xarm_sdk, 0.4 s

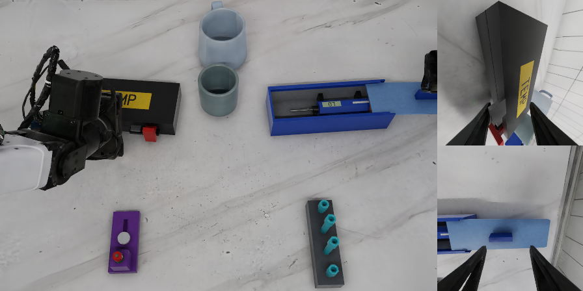R 458 -390 92, 27 -2 -96, 5 -100 3, 68. L 426 190 44, 70 -10 -71, 71 -6 71, 61. Camera 10 -4 703, 47 1 -88, 0 -100 -1
right.set_servo_cartesian([457.8, -389.7, 92.0, 178.2, -15.4, 3.1])
right.set_gripper_position(624)
left.set_servo_cartesian([425.8, 190.5, 44.2, 135.1, 1.9, 83.7])
left.set_gripper_position(556)

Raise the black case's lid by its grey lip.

right.set_servo_cartesian([462.1, -371.4, 114.2, 181.0, -18.7, 3.8])
right.set_gripper_position(620)
left.set_servo_cartesian([427.8, 201.6, 65.1, 136.5, 0.3, 84.4])
left.set_gripper_position(546)
